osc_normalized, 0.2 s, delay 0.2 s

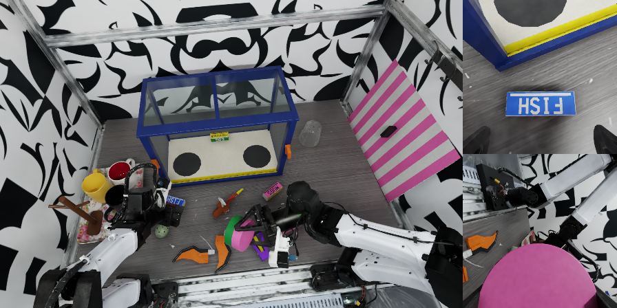R 105 -5 201, -18 96 -20, 14 23 96, 86. L 278 236 50, 59 -26 -76, -39 -92 1, 94. Camera -93 30 889, 56 -4 -83, -10 -99 -3

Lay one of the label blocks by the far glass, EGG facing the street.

[0.000, 0.000, 0.000, 0.000, 0.000, 0.000, 0.06, 0.041, -0.010, -0.027, -0.004, -0.018, -0.002, -1.00]
